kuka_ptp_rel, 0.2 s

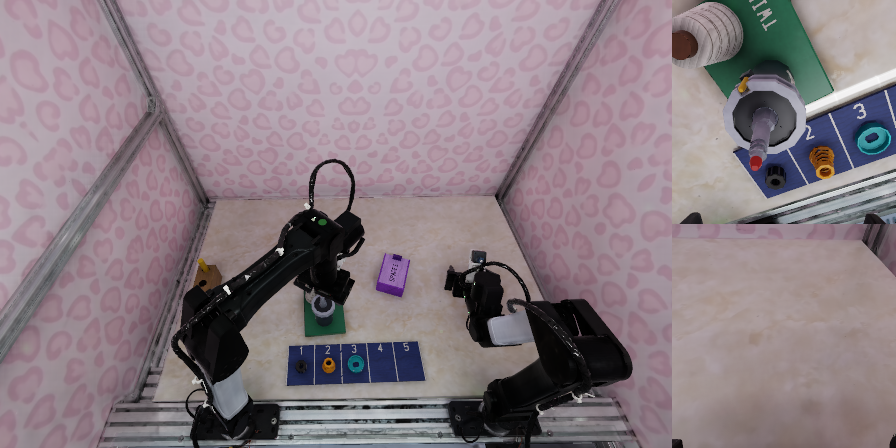R joints 2 90 16 52 13 0, 367 -328 80, 90 -20 -38, -17 -98 10, 92. L joints -42 101 99 -88 0 -17, 235 90 199, -1 1 -100, -42 -91 0, 76. Camera -115 61 884, 64 0 -77, -1 -100 -1

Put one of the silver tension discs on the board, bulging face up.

L: PTP_REL {A1 0.99, A2 0.31, A3 0.05, A4 0.27, A5 0.00, A6 1.00}
L: GRIP(76.6)
